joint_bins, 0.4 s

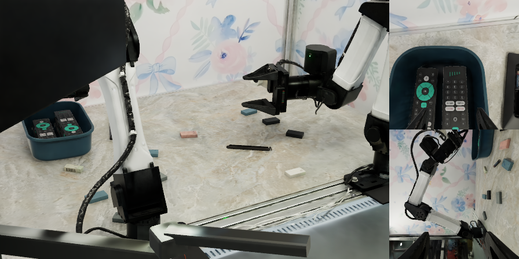R joints 17 85 16 70 -57 90, 248 -79 172, 26 96 -1, 0 -1 -100, 64. L joints -1 116 89 -22 3 5, 543 285 117, 66 -7 -75, -12 -99 -1, 51. Camera -829 658 639, 80 -44 -40, -48 -88 1

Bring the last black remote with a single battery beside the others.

128 128 128 128 128 128 184 106 133 177 73 120 120 142
